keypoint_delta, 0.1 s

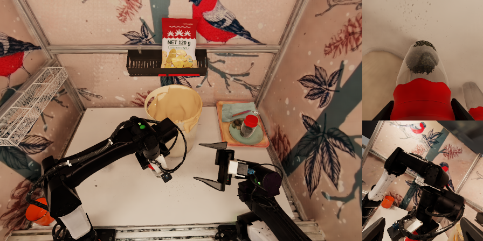R 65 475 263, -96 -29 3, 18 -49 85, 93. L -99 640 365, -2 97 24, -84 11 -53, 66. Camera 841, 1 74 67, 100 -1 0

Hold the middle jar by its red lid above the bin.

R500501499503487487496514512 L472466475566500515494500474
